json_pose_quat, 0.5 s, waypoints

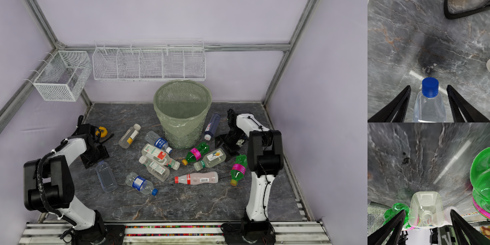R 346 -235 49, -20 32 -93, -89 -45 3, 85. L 315 377 47, 18 12 -98, 54 -84 0, 64. Camera -121 -40 885, 62 0 -78, -1 -100 0
{"right": {"position": [0.346, -0.235, 0.049], "rotation": [0.087, -0.835, 0.516, 0.172], "gripper": 0.085}, "left": {"position": [0.315, 0.377, 0.047], "rotation": [0.033, -0.954, -0.277, -0.105], "gripper": 0.064}}

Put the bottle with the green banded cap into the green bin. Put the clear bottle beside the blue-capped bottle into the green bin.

{"right": {"position": [0.347, -0.228, 0.036], "rotation": [0.095, -0.835, 0.516, 0.164], "gripper": 0.080}, "left": {"position": [0.315, 0.378, 0.032], "rotation": [0.033, -0.957, -0.266, -0.107], "gripper": 0.059}}
